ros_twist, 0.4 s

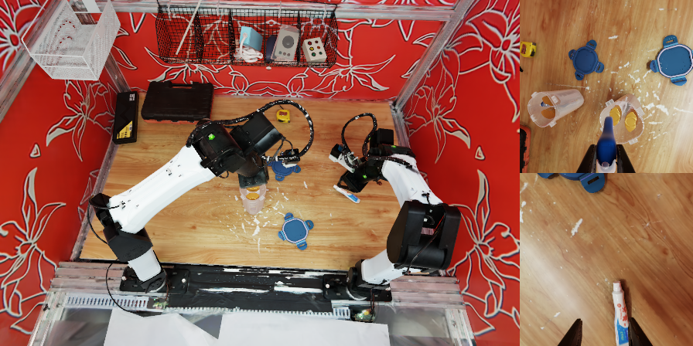R 316 -277 93, 20 32 -93, 76 -65 -7, 39. L 245 -4 270, 34 -28 -90, -94 -19 -30, 15. Camera -112 -10 908, 48 1 -88, 4 -100 1

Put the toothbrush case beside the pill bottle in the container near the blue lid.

right_twist: {linear: {x: 0.001, y: -0.028, z: -0.045}, angular: {x: -0.04, y: -0.09, z: 0.12}}
right_gripper: {position: 0.038}
left_twist: {linear: {x: 0.011, y: 0.002, z: -0.002}, angular: {x: -0.16, y: 0.24, z: 0.09}}
left_gripper: {position: 0.000}
